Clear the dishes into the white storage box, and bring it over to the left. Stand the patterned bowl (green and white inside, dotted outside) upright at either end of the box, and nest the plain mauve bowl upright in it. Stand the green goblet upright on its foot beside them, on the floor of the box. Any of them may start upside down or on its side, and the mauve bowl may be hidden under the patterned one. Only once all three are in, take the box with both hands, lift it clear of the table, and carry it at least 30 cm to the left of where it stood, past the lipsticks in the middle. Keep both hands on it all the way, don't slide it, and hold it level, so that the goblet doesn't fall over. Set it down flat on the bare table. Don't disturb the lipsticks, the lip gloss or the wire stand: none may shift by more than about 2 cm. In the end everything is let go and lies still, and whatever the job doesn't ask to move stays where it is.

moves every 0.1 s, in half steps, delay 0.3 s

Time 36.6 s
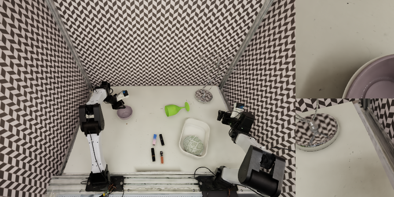C550 R627686373516544589597512477094 L456705402556581518535497406036

L499512502
L499500504
L499494504
L501494506
L500496503
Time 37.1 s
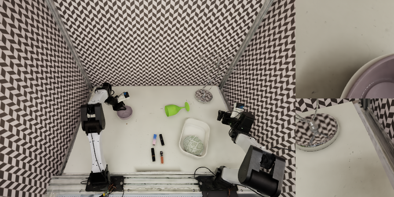C550 R627686373516544589597512477094 L456709402555582515535494406036

hold
hold
hold
L500498500500500500464
L500498500500500500464
L500498500500500500485
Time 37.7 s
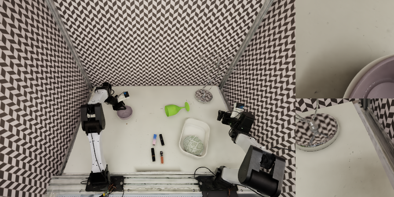C550 R627686373516544589597512477094 L456709402555582515535494406036

L500500500500500500494
L500500500500500500493
L500500500500500500493
hold
hold
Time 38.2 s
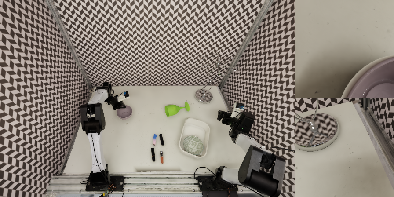C550 R627686373516544589597512477094 L456709402554582516535495406008

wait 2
L500484500
L500470500
L509442494
L520418483
L551410458497504500493
L576398439497506500493
L585396434502506501493
L583410432500504500493
L571432436497502500493
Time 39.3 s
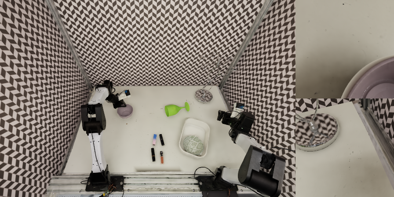C550 R627686373516544589597512477094 L462701400553584513533494406008

L564452441496500502493
L564458441
L569456442499500502493
L571452448502500501493
L572452454506500499493
